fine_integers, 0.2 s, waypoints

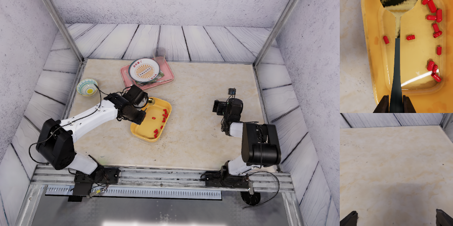R 389 -326 87, 86 -9 -49, -9 -100 2, 86. L 260 122 122, 26 -14 -95, -42 -91 2, 14. Camera -165 -37 951, 48 1 -87, 3 -100 1
38876,-32611,8684,26620,-1083,15458,8640,26032,12216,12176,29564,-6489,4433,1401

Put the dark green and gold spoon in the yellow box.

38884,-32611,8701,26615,-1084,15466,8640,26701,12204,11395,29803,-6351,4517,0
